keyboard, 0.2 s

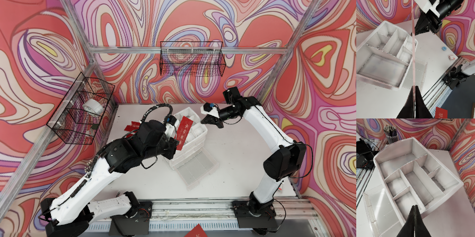R 128 601 468, -81 59 4, -2 -10 100, 3. L -7 534 311, 59 62 52, 77 -25 -59, 1. Camera 879, 0 77 63, 100 0 0

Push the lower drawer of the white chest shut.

R> d20 f8 s17 i2 z2 L> a8 r12 i1 q2 l2 x1
